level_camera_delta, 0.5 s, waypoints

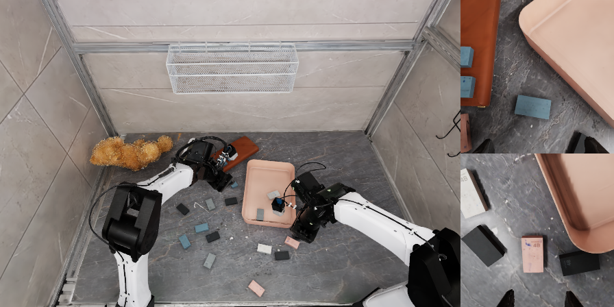R 210 801 362, -15 98 9, 54 1 84, 37. L -23 795 572, 51 76 40, 64 -3 -77, 65. Camera 885, 0 76 65, 100 1 0

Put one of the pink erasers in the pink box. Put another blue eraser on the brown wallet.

R498530494498496496499 L503528510510518488500
